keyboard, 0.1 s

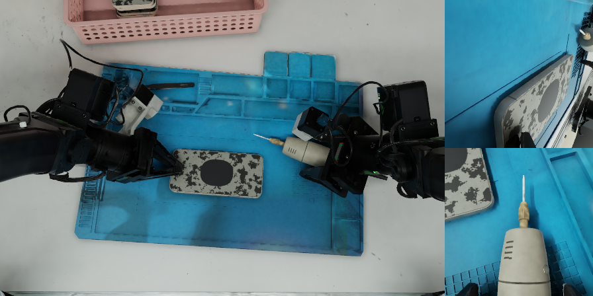R 148 836 272, -62 75 24, 37 1 93, 60. L -75 838 252, 79 60 -6, 60 -80 -4, 0. Camera 859, 0 95 32, 100 0 0

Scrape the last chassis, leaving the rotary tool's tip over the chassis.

-
